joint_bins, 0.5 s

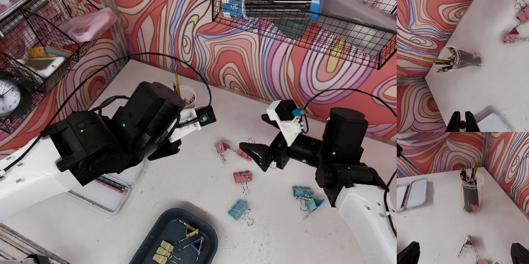R joints 18 120 95 -8 -55 -27, 476 -8 215, 22 92 -32, 97 -24 -2, 94. L joints -29 87 83 -44 -25 34, 390 171 265, 72 8 -69, -53 -58 -62, 5. Camera 135 -10 722, 48 21 -85, 40 -92 0

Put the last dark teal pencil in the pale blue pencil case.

128 128 128 128 128 128 255 134 120 109 108 140 156 0
